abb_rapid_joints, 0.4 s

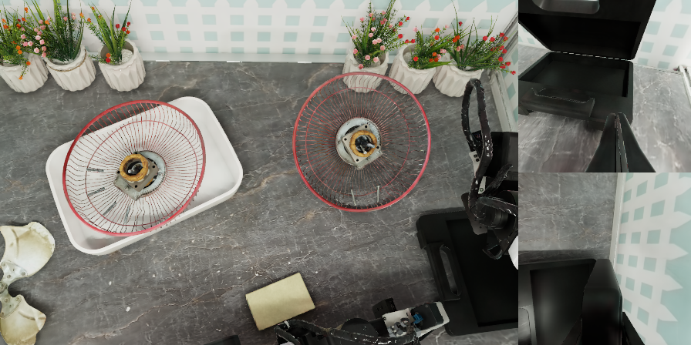R joints -6 87 67 -41 28 -25, 351 -420 165, 37 -52 -77, 8 -81 58, 28. L joints -74 141 79 58 3 0, 178 -308 85, 24 -97 -9, -97 -24 1, 0. Camera 72 1 867, 43 -3 -90, -2 -100 2
T_ROB_R: MoveAbsJ [-5.9,87.1,66.7,-40.7,28.2,-25.2], vmax, fine, tool0;
T_ROB_R: g_MoveTo 27.9;
T_ROB_L: MoveAbsJ [-73.8,141.2,79.1,57.8,2.7,0.2], vmax, fine, tool0;
T_ROB_L: g_MoveTo 0.0;

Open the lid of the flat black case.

T_ROB_R: MoveAbsJ [-22.9,96.2,86.6,-58.1,0.1,-33.6], vmax, fine, tool0;
T_ROB_R: g_MoveTo 16.8;
T_ROB_L: MoveAbsJ [-72.2,125.4,61.5,56.6,0.2,1.7], vmax, fine, tool0;
T_ROB_L: g_MoveTo 2.0;
